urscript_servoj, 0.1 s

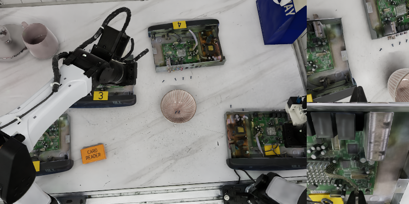R joints -38 79 40 -50 0 -35, 154 -427 34, -1 0 -100, -6 -100 0, 4. L joints -33 106 83 -42 5 -25, 366 51 120, 29 -31 -90, -19 -95 26, 0. Camera 39 -1 833, 32 -2 -95, -7 -100 0
servoj([-0.6651, 1.3851, 0.6907, -0.8794, -0.0014, -0.6047]) # right
rq_move(245) # right
servoj([-0.5737, 1.8569, 1.4499, -0.7304, 0.0951, -0.4395]) # left
rq_move(255) # left

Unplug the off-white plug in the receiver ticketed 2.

servoj([-0.6730, 1.3922, 0.6819, -0.8727, 0.0069, -0.6181]) # right
rq_move(255) # right
servoj([-0.4302, 1.9674, 1.6340, -1.0128, 0.0580, -0.3043]) # left
